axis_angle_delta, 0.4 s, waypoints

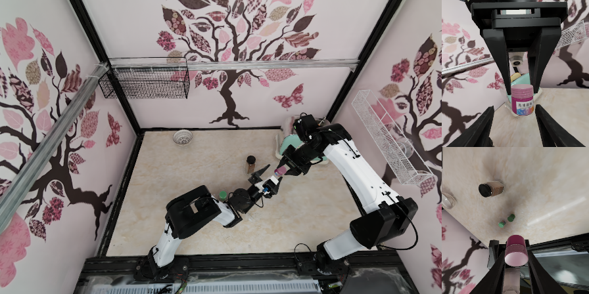R 283 -167 252, 12 36 -93, -62 -70 -35, 34. L 287 -136 220, 63 -73 25, -63 -68 -39, 61. Camera -125 74 890, 64 -1 -77, -2 -100 -1

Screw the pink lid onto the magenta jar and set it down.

right position: 2.3 -1.2 -2.1; rotation: -0.17 -0.71 0.69 1.1; gripper: 2.0
left position: -1.1 5.9 0.1; rotation: 0.17 0.40 0.90 0.2; gripper: 6.2
